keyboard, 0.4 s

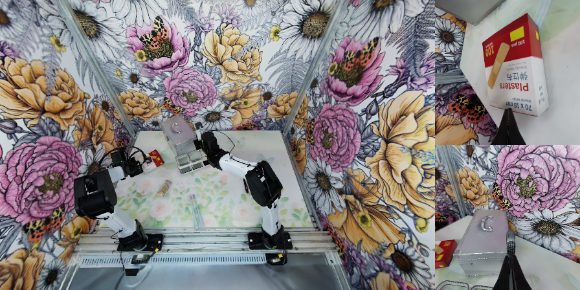R -104 642 630, -43 18 88, 89 -10 45, 5. L -468 834 550, 4 72 69, 39 62 -68, 0. Camera 902, 0 76 65, 100 0 0

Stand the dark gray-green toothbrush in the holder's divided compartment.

R> d6 f48 s3 x5 L> d1 f12 s7
